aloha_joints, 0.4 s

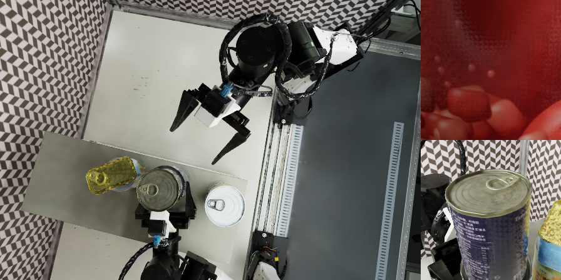R joints 34 87 128 -50 -27 -4, 269 -34 555, 47 87 -15, 88 -48 -2, 89. L joints -15 81 75 6 68 0, 323 67 411, 15 -99 0, -99 -15 2, 84. Camera 232 4 1038, 3 -9 -100, -98 -18 -1
[-0.255, 1.408, 1.300, 0.109, 1.178, -0.007, 0.88, 0.596, 1.510, 2.230, -0.868, -0.474, -0.064, 0.94]

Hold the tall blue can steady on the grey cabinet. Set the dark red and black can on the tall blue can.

[-0.224, 1.392, 1.292, 0.102, 1.210, -0.007, 1.00, 0.596, 1.510, 2.231, -0.868, -0.474, -0.064, 0.94]
